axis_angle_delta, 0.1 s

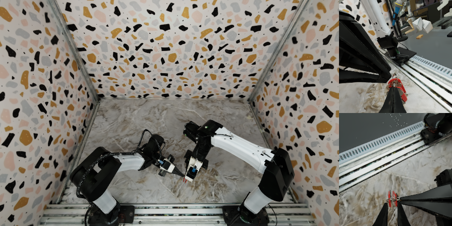R 128 -37 170, -47 37 -80, 47 87 13, 14. L 133 -9 144, -51 -85 -10, -80 51 -31, 2. Camera -121 57 875, 64 -1 -76, 0 -100 2

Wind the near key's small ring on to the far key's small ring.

right position: 0.1 -0.7 0.3; rotation: -0.48 -0.58 -0.66 14.4; gripper: 1.4
left gripper: 0.0
